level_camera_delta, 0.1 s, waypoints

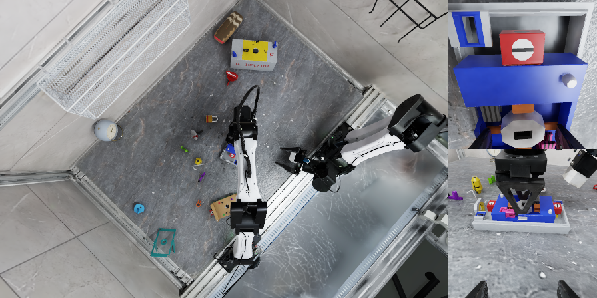R 228 856 34, -89 32 33, 35 0 94, 60. L 60 880 97, -1 100 -3, 91 0 -42, 55. Camera 928, 0 100 7, 100 0 0

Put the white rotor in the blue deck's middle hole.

R500500501501501500499 L496471490503487500533
